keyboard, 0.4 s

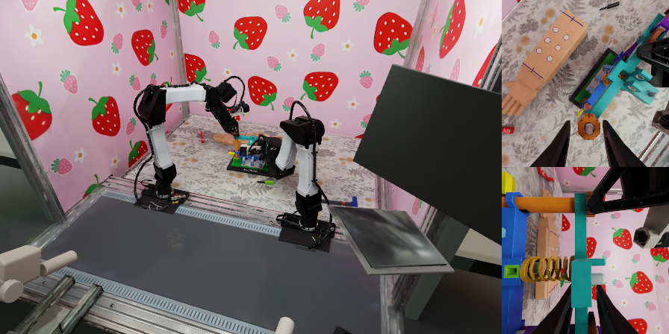R 46 709 1221, -25 -4 97, 1 -100 -4, 32. L -71 691 1257, 45 88 18, 37 1 -93, 44. Camera 872, 0 58 82, 100 0 0

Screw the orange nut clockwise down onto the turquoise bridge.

R> r2
